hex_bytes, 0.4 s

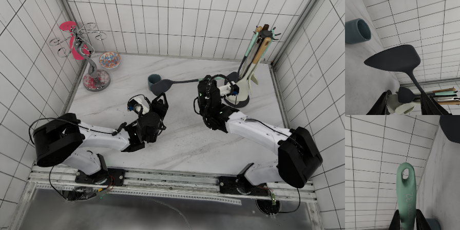R 166 625 549, 15 20 97, 20 95 -23, 17. L -28 668 478, 22 7 97, 23 -97 2, 43. Camera 867, 2 86 51, 100 -3 0

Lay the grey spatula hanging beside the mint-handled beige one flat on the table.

71D8687FB7D67DB8C0FFF76085783C7BF7FD7188C0
